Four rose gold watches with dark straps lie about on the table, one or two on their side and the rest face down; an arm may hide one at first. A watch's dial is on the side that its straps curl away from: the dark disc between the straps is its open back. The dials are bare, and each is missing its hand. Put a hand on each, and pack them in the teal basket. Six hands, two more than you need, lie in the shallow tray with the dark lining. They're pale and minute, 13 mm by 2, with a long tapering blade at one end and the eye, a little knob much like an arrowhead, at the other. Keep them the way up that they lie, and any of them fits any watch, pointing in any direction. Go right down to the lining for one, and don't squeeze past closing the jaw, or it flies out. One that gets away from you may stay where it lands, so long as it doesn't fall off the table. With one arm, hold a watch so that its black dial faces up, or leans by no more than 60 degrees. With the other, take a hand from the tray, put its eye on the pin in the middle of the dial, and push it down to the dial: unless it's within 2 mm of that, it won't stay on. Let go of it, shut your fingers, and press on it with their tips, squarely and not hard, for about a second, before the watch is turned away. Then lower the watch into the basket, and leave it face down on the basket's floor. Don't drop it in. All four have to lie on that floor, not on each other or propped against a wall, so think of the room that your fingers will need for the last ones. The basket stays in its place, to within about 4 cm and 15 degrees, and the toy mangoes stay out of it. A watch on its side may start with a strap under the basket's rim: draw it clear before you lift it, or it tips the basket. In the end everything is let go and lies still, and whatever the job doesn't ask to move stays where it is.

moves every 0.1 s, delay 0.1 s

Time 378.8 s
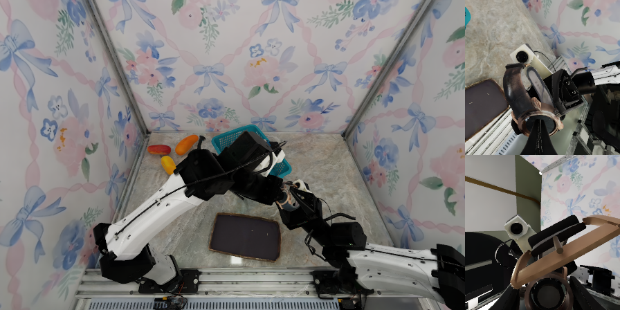C550 R534619315429440537436576499050 L532620312576564509557441443000

L501502500
L501501500499501501514
L501500500499501501512
L501500499499501501508
R499501500 L501500498
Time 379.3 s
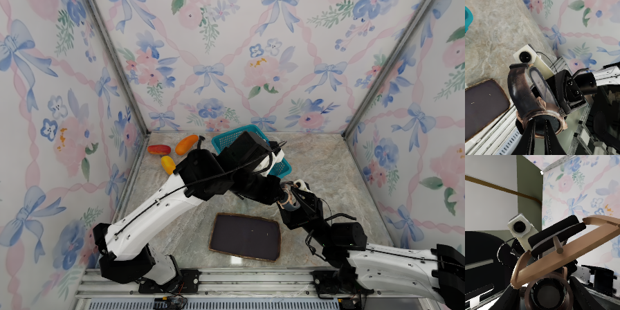C550 R534619315430439537435576500050 L532620313576565509557441443011

R498501500 L499498498
R498501500 L497496498
R499501500 L494494497
L491491497
L491491498
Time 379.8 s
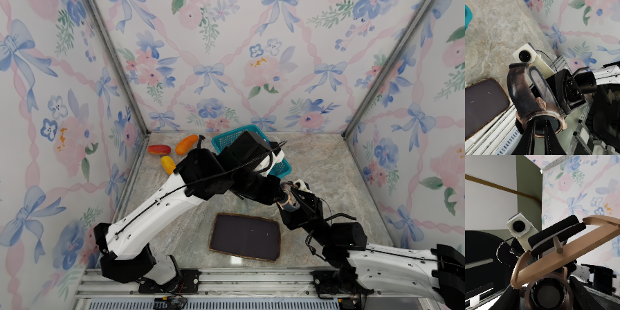C550 R534619314429440535435576500050 L532620312575566508558441443011

R500501502 L493491498
R501500503 L493492499
R502500503 L493492499
R502499503 L493492499
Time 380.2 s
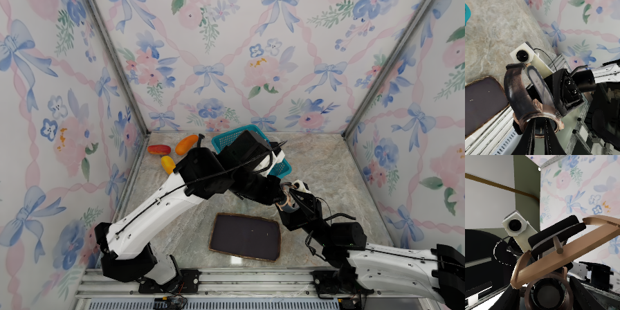C550 R533619314428440535436577499050 L532620312575566507557441443011

R502499503 L493492499
R502499502 L494493500
R502499502 L496496500
R501499501 L497499499
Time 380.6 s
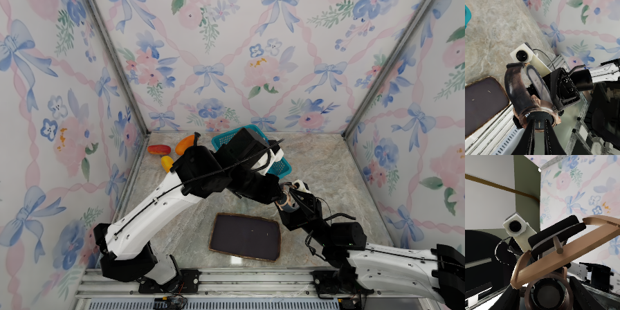C550 R533619314428440536436577499050 L530618312575565507557441443011

hold
hold
hold
hold
